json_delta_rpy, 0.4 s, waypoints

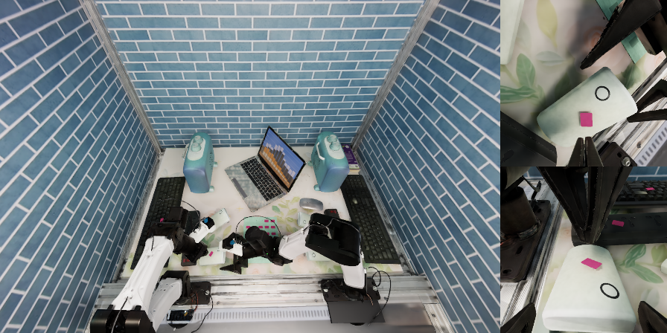R 121 160 45, -3 90 -43, 100 2 -1, 92. L 123 229 83, 5 -43 -90, -62 -72 31, 0. Camera -129 64 884, 64 -1 -77, -2 -100 0

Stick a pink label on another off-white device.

{"right": {"position": {"x": 1.4, "y": 3.4, "z": 7.5}, "rotation": {"roll": 1.9, "pitch": -0.7, "yaw": 0.0}, "grip": 1.00}, "left": {"position": {"x": 0.7, "y": -0.3, "z": 3.5}, "rotation": {"roll": -0.6, "pitch": 0.0, "yaw": 0.0}}}
